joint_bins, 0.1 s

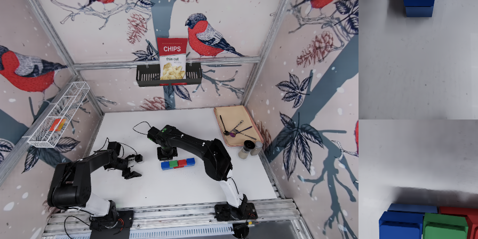R joints 52 122 108 -74 1 45, 260 27 101, 2 4 -100, 11 -99 -4, 0. L joints 2 90 41 -37 42 84, 237 196 42, 5 -67 -74, -100 -9 1, 71. Camera -125 -28 871, 66 -2 -75, -5 -100 -2

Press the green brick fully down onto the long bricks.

128 128 123 132 128 128 0 128 128 128 128 128 128 204
